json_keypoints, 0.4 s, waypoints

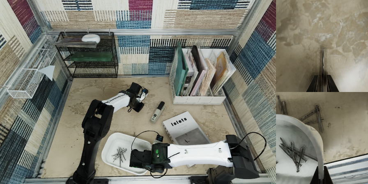R 90 -4 99, 28 4 -96, -34 -93 -13, 5. L 454 40 14, 31 -31 -90, -70 -71 0, 16. Camera -112 62 886, 62 -2 -78, -2 -100 0
{"right": {"points": [56.9, -8.3, 214.1, 94.2, 7.8, 100.6, 85.9, -15.1, 97.3]}, "left": {"points": [416.6, 77.6, 122.0, 441.6, 27.6, 14.3, 466.7, 53.3, 14.2]}}

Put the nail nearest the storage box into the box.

{"right": {"points": [57.4, -7.5, 214.0, 93.5, 6.0, 99.9, 86.8, -12.6, 97.3]}, "left": {"points": [415.1, 78.9, 110.9, 442.8, 36.4, 1.7, 456.9, 50.6, 1.6]}}
